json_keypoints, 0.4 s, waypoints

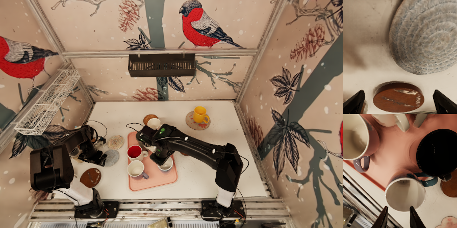R 189 -10 158, 7 8 -99, 80 -60 1, 29. L 221 371 43, -17 3 -99, -27 -96 1, 92. Camera -127 -65 877, 65 1 -76, -1 -100 -1
{"right": {"points": [180.2, -20.1, 277.4, 168.9, 4.2, 157.9, 208.2, -25.2, 158.2]}, "left": {"points": [241.5, 367.3, 161.3, 206.3, 317.6, 43.7, 236.4, 425.4, 42.4]}}

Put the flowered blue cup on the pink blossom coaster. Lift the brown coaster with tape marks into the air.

{"right": {"points": [169.0, -2.9, 273.7, 154.4, 18.0, 153.9, 194.9, -10.8, 154.2]}, "left": {"points": [239.3, 366.4, 161.1, 203.7, 317.0, 43.3, 233.7, 425.8, 42.6]}}
